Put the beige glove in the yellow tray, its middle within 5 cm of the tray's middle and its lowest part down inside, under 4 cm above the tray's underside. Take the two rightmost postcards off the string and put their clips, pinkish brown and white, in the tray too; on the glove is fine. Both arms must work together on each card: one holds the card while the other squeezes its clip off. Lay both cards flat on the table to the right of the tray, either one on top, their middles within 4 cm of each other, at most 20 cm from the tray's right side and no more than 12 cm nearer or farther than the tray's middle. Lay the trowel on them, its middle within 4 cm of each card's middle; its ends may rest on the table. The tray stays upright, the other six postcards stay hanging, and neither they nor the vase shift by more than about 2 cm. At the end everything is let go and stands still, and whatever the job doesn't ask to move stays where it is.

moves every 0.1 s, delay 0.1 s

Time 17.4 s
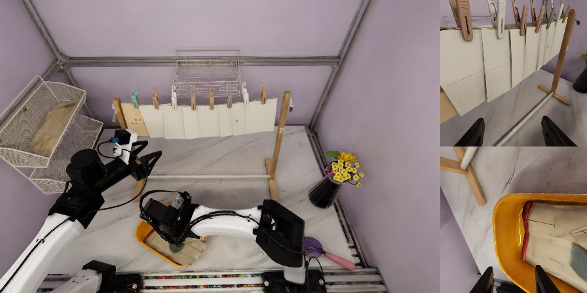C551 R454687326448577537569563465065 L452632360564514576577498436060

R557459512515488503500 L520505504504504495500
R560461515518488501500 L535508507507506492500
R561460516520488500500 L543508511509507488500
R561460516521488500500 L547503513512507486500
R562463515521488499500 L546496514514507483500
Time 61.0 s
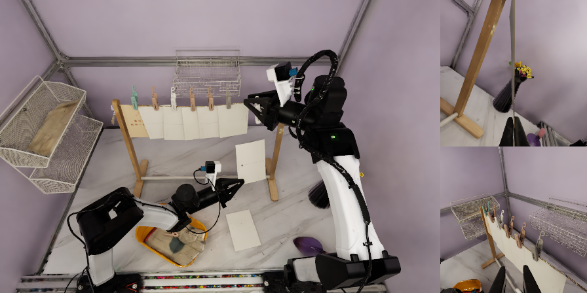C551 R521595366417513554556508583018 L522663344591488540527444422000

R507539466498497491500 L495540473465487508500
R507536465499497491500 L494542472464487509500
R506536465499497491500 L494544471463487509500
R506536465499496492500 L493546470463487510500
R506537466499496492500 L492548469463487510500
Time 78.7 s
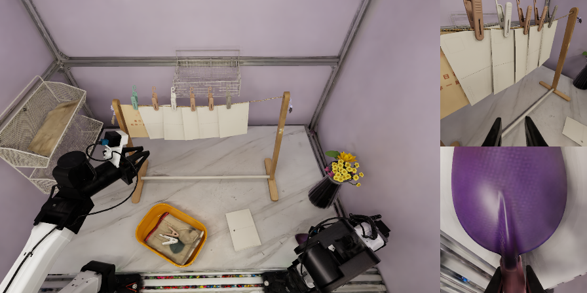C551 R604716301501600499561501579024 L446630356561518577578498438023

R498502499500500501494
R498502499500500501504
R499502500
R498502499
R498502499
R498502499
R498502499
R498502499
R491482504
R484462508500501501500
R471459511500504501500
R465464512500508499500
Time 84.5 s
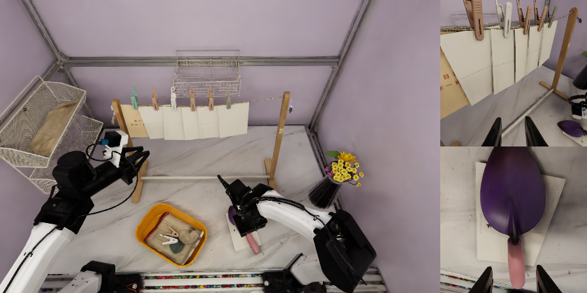C551 R530698324497600501592502539045 L446630356561518577578498438023

R536452493498498497500
R530462491497497497500
R519475492498496497500
R511483495500496498500
R507488497501497499500
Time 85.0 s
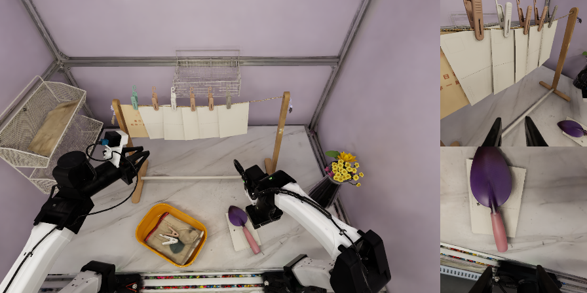C551 R538689322500600497592501539045 L446630356561518577578498438023

R505488500
R504488501503499500500
R503488502503499501500
R503490503503500501500
R503494502
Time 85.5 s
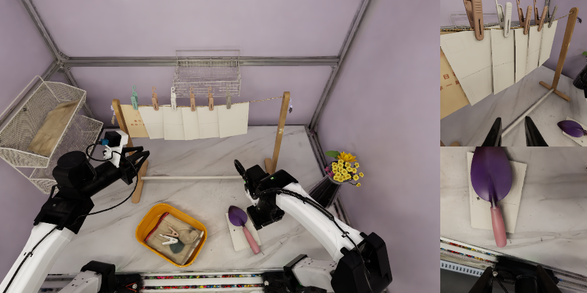C551 R538686322499600498591502541045 L446630356561518577578498438023

R502498501
hold
hold
hold
hold
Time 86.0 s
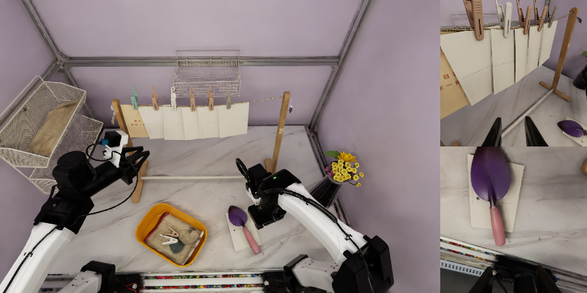C551 R539686322500600498591501541046 L446630356561518577578498438023

hold
hold
hold
hold
hold
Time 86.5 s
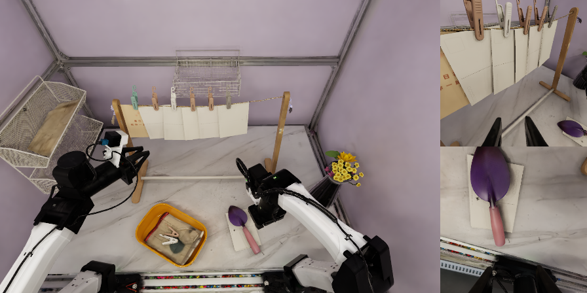C551 R539686322500600498591501541046 L446630356561518577578498438023

hold
hold
hold
hold
hold
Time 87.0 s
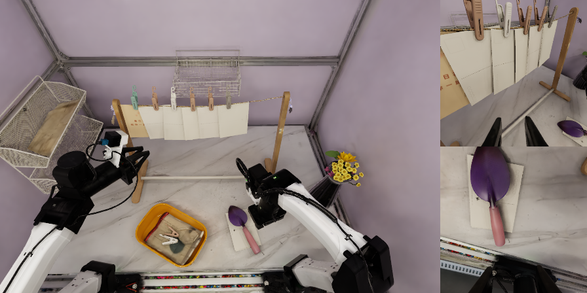C551 R539686322500600498591501541046 L446630356561518577578498438023

done
